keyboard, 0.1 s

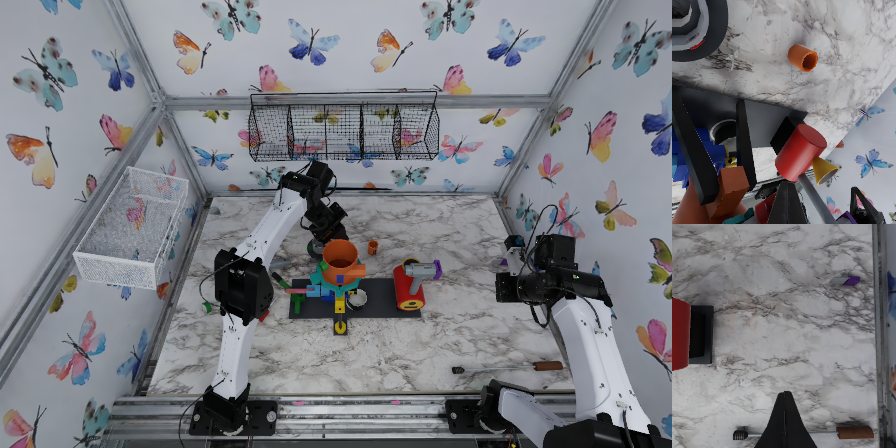R 404 690 363, 0 88 48, 100 0 1, 0. L 21 691 518, 56 83 3, 72 -50 48, 0. Camera 881, 0 77 63, 100 0 0

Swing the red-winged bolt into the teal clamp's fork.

L> d1 s2 e1
